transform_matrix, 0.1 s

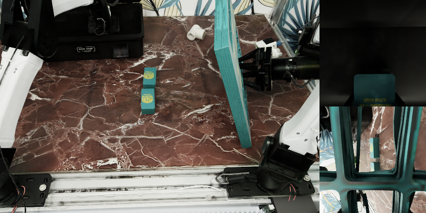R 269 -269 119, 36 86 -37, -4 -38 -93, 50. L 563 123 26, 40 2 -92, 3 -100 0, 41. Camera -201 -38 563, 62 -3 -78, -4 -100 1
right matrix: 0.934 -0.042 0.356 0.269 -0.345 -0.376 0.860 -0.269 0.098 -0.926 -0.366 0.119; gripper: 0.050
left matrix: 0.915 0.034 0.401 0.563 0.029 -0.999 0.018 0.123 0.401 -0.004 -0.916 0.026; gripper: 0.041

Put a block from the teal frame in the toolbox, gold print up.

right matrix: 0.934 -0.043 0.355 0.269 -0.344 -0.378 0.860 -0.269 0.097 -0.925 -0.367 0.119; gripper: 0.007
left matrix: 0.915 0.034 0.402 0.563 0.029 -0.999 0.019 0.123 0.402 -0.005 -0.915 0.028; gripper: 0.055
